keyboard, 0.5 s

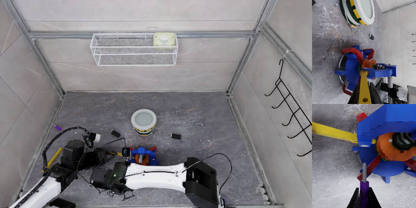R -117 779 267, -1 88 48, 100 0 1, 12. L -188 752 348, 75 47 47, 54 -84 -3, 10. Camera 885, 0 76 65, 100 0 0

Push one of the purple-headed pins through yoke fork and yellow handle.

R> x12 L> d7 s1 x10
